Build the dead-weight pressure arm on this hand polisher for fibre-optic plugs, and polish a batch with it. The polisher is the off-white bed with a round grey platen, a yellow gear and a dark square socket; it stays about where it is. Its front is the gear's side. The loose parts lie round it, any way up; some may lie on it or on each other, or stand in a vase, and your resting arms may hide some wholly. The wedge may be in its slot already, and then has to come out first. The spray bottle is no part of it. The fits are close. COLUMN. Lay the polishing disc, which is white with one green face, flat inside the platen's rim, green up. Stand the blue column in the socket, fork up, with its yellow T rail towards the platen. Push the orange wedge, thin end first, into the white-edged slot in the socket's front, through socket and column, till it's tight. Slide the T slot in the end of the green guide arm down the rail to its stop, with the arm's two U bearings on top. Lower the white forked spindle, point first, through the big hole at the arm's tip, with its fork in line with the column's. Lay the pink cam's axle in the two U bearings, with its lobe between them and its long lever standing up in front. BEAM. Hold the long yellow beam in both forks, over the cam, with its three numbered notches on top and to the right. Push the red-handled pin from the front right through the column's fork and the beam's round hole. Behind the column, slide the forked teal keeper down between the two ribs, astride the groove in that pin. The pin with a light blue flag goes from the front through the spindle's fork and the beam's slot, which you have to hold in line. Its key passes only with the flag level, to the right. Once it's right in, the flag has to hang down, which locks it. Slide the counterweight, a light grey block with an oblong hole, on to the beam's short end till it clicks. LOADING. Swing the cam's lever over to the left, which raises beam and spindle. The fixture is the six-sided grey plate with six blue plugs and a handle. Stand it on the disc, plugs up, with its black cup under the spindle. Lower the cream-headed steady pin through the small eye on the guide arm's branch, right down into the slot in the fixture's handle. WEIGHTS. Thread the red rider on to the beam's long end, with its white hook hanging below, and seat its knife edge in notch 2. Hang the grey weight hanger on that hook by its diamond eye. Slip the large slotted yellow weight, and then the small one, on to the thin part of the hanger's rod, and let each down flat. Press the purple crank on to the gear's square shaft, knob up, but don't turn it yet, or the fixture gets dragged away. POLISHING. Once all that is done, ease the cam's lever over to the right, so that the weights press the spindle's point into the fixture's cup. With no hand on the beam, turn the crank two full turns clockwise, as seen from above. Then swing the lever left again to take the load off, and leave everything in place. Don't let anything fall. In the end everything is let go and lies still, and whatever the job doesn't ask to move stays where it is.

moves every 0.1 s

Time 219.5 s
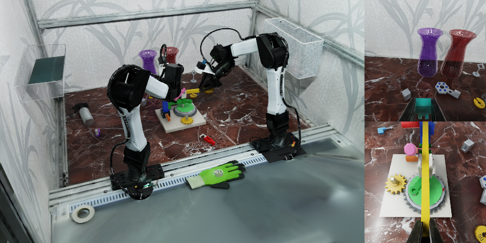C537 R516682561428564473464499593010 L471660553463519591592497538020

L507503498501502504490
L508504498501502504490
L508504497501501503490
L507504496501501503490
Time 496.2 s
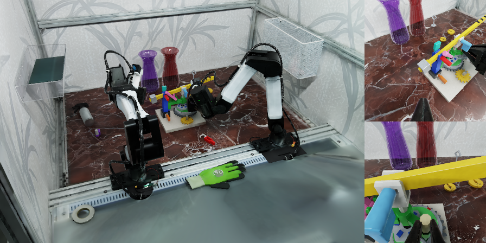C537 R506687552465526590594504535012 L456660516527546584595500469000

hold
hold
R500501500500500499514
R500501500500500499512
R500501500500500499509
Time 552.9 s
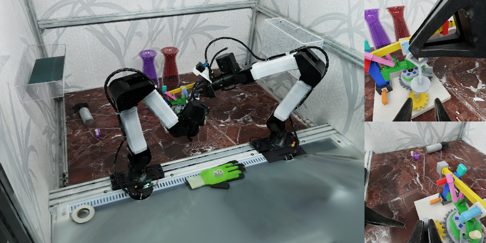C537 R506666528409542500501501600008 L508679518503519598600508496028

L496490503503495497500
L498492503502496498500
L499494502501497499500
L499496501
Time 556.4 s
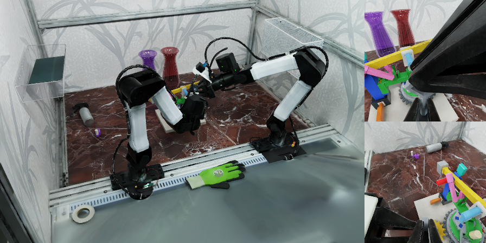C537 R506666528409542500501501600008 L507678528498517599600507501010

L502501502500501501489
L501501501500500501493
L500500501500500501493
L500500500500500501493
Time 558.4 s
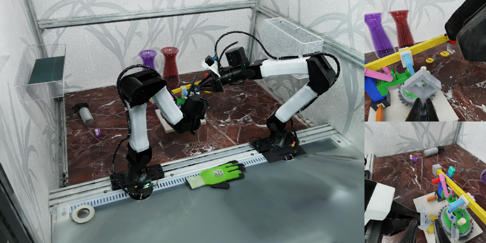C537 R514659529408539502502500600021 L508678529498516599600508500008

R534509523498511495500
R536510523498512494500
R538511522498513495500
R537510520498512495500
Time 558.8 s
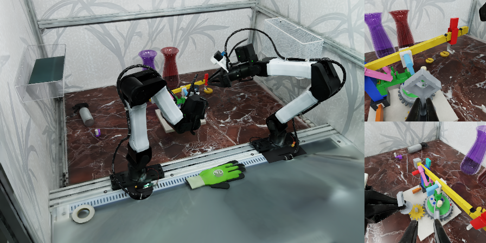C537 R526657540411541517519500598021 L508678529498516599600508500008

R538510518498513496500
R540512516497513495500
R538512514497512496500
R538513511497512496500 L509502511499496499493
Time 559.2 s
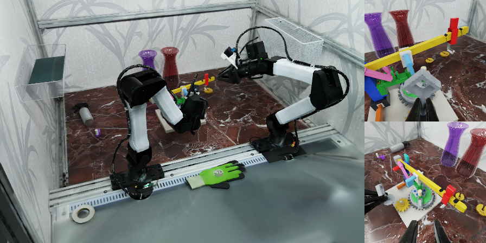C537 R537656547415542531534499594021 L508678529498516599600508501008

R538514508496513496500 L519504522499492497493
R536514506496512496500 L525503529499489496493
R537515505496513496500 L526503531500487495493
R538516504496514496500 L522504531500485495493
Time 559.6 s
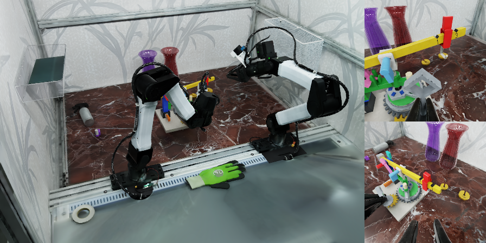C537 R549655551421543544549499587021 L517680537490518598600504509008

R535516502496513496500 L519507528500485496493
R523515498496507497500 L517511527500485497493
R511516496496502497500 L515513525501485498492
R504515496496500498500 L514514524501486499493
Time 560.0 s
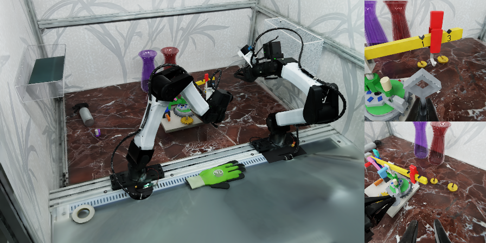C537 R556655552426544551556499583021 L525684547479518596598500521008

R502514497496500498500 L507510516501489500492
R502513497497500499500 L500507514501491500492
R502513498497500499500 L497504514501492500492
R502511498 L499504516502493500492
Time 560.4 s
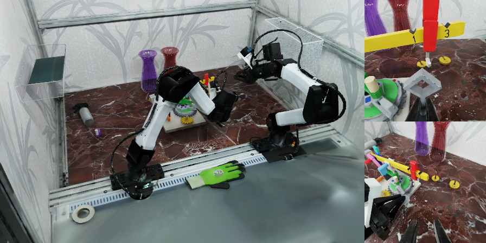C537 R556658551426546550556500583021 L527687551472518594596499528008

R502505499 L500504515501494500492
L500504512501495500492
L500502511501495500492
L500502510502496500492
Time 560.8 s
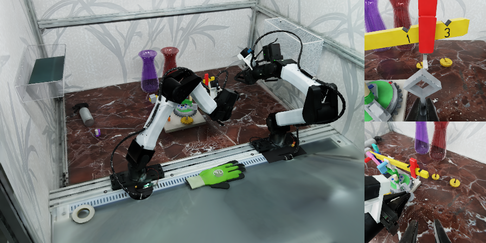C537 R556659551426546549556501583021 L528688555469518594595498531008

L500503510501496501492
L500504510501496501492
L500500508501496500492
L499499505501497501492
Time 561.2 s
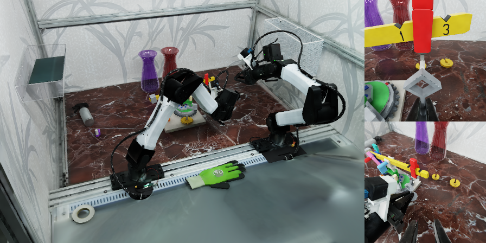C537 R556658551426546549556500583021 L528689557468517593594498533008

L498499503
L498499502
L499499502
L499499502
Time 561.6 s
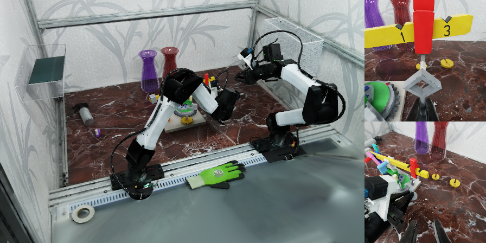C537 R556658551426546550556500583021 L528689557467517593594498534008

L499500502
L499500502
hold
hold
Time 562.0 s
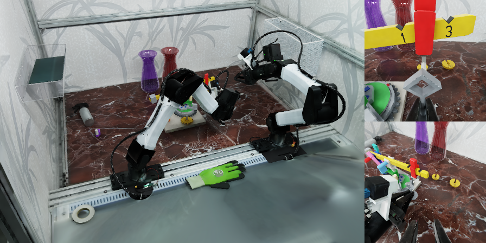C537 R556658551426546549556500583021 L527689558465516592594498535008

hold
hold
hold
L500500502
L500500503
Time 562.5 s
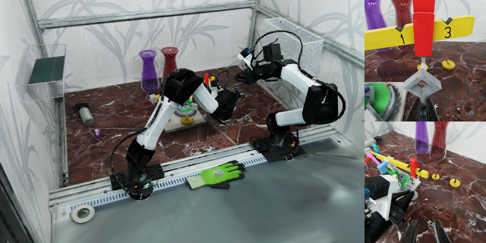C537 R556658551426546549556500583021 L527689558465516592594499535008

L499501505499499500493
L499501505
L499502505
L498503504
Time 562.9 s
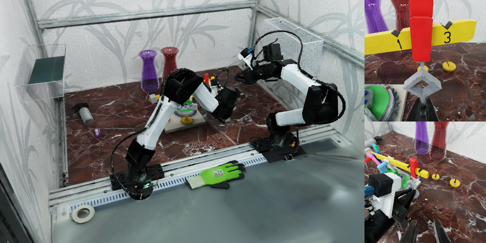C537 R556658551426546549556500583021 L527689559464516592593499536008

L498504504
L499503504
L500502505
L500502505
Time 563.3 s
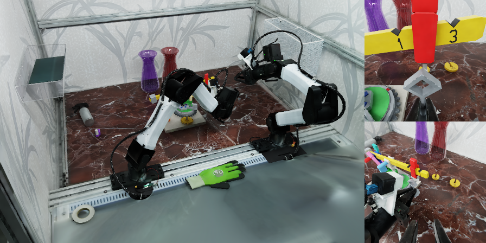C537 R556658551426546549556500583021 L526689560463516592593500537008

L501502505
L501503504
L502503504
L503503504
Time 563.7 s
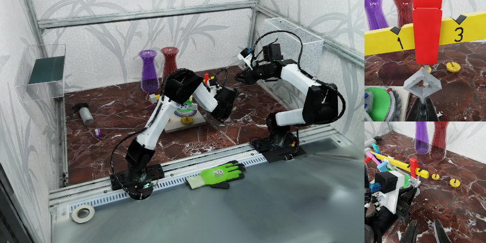C537 R556658551426546549556500583021 L525690561462516591592501538008

L503503505
L503503505
L503502505
L503501505
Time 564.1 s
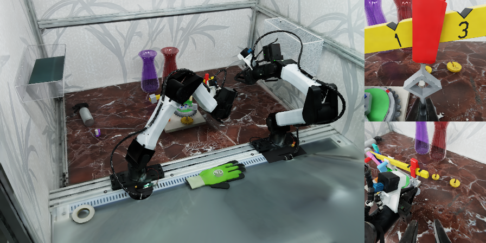C537 R556658551426546549556500583021 L525691562462517591592501538008

L504501506
L504501506
L503502506
L503502505
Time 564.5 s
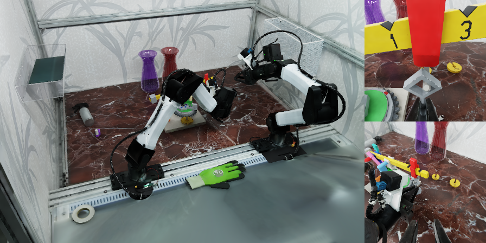C537 R556658551426546549556500583021 L524691564462517591592501538008

L503501504
L504501503
L505500502
L505500502
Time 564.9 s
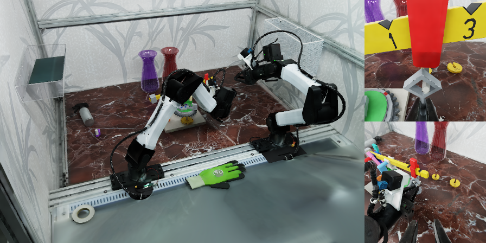C537 R556658551426546549556500583021 L524691564462517591592501538008

L505500502
L504500502
L503501501
hold
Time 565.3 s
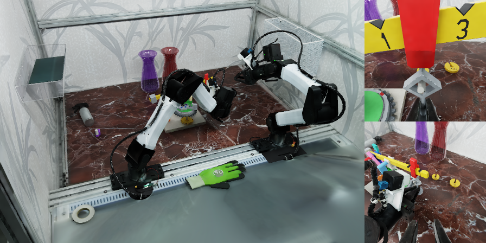C537 R556658551426546549556500583021 L525692564464517592593499536008

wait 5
L500500500
L499501500
L499502500
L499502500500499501493
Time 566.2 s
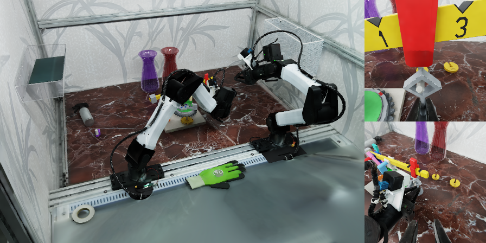C537 R556658551426546549556500583021 L525692565465517592593499536008

L498503500
L498502500
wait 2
L498500500
L498500500
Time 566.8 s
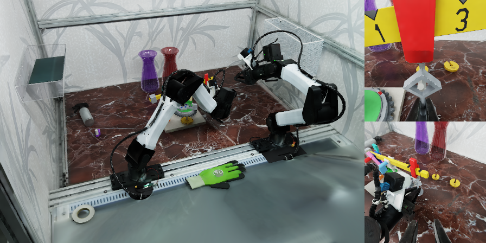C537 R556658551426546549556500583021 L525693565465517592593500536008

hold
hold
hold
hold
hold
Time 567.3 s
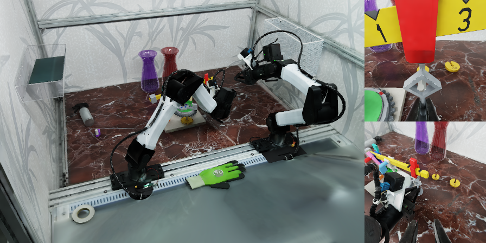C537 R556658551426546549556500583021 L525693565464517592593500537008

hold
hold
R497493510499498495540 L501499500500500500517
R493485520498497491540 L503499500500501499517
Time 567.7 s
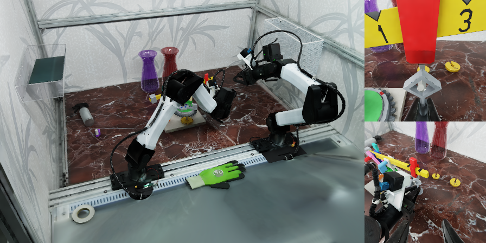C537 R556658552427548548556501583050 L525692565464517592593500537017

R490479532498495487530 L505499496500501499514
R489478538500495485511 L506499492
R490484533500494485506 L507499489
R490492533499493484500 L506499489
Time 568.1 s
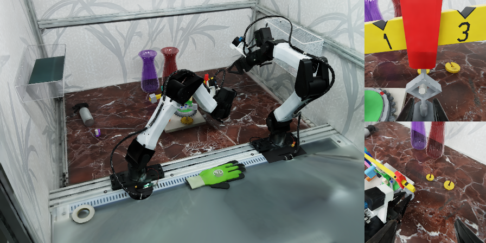C537 R552653565432559543552498586070 L525692564463516592593500537024

R490495534499492484500 L506499488
R489498534499492484500 L505499489
R488505533498491483500 L502487483500502497500
R487510532498491483500 L500477477500503495500
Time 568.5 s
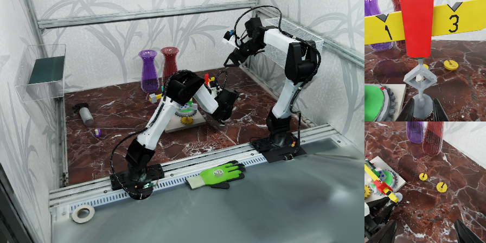C537 R548652578438569536544493589070 L526693562464517592593500537024

R487512533498490483500 L498466472500504493500
R488519532497490483500 L494453474502504488500
R488523531496489483500 L489450477502505486500
R488526529496489483500 L484455479501505486500
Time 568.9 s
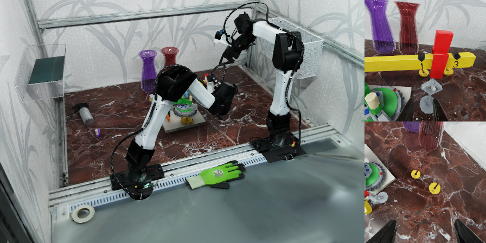C537 R544657591445579529535490593070 L524679555468517593593490534024

R488530526496488484500 L483462478500506486500
R489533523495488484500 L483467477499507486500
R489535521495488485500 L481470476498508486500
R490538519495487485500 L476473477497508487500
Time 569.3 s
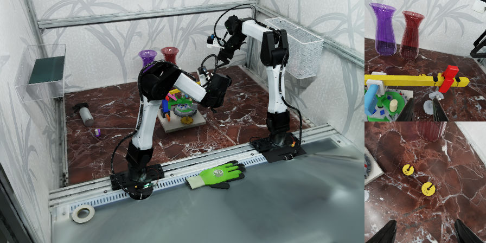C537 R539667602453586520524490597070 L518667549474520595592476530024

R491542515494487485500 L471476479496508489500
R492543513494486485500 L467480481495508490500
R495531505495490489500 L479491486495507494500
R496533501494490489500 L478497488493508496500
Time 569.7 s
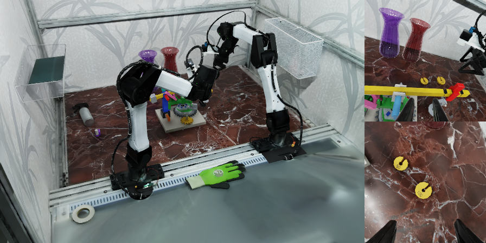C537 R537678608461591512513492599070 L508658545480523595591467527024

R496536500494489489500 L474503489491510499500
R493543505494487488500 L462503488489511500500
R496538500494490490500 L474499489492509499500
R497540495493491490500 L477501489491512502500
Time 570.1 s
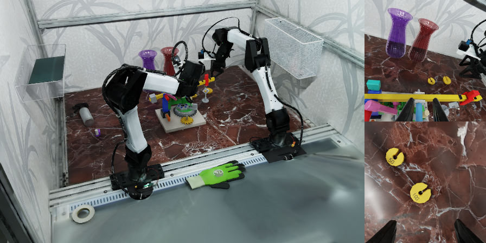C537 R535689611467594506504495600070 L497655544484528595591466526024

R496539493494492492500 L476510489489514505500
R493544497496491492500 L466514487487515508500
R493537496496493493500 L476510488490512505500
R495525496498495495500 L481510486490515506500
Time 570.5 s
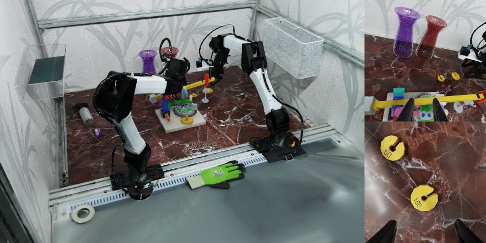C537 R534699610472596500498500600070 L485656542489535593594472522024

R497510497499496497500 L479515484488517508500
R497503498500497498500 L471517483487517509500
R498503497499498498500 L469514479488519509500
R498503497499498498500 L474515476489523510500
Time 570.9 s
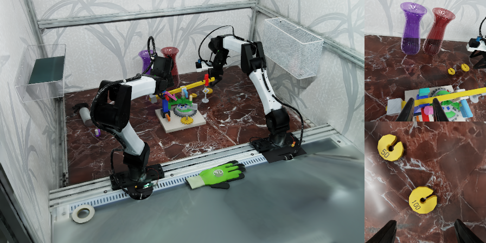C537 R534699611472596501497498600071 L472657540493543590597481516024

R499505495499498498500 L482518475489523509500
R499507494498498498500 L486517471491524509500
R500507495497499498500 L488516468492526508500
R502507495497500498500 L493514470494523506500
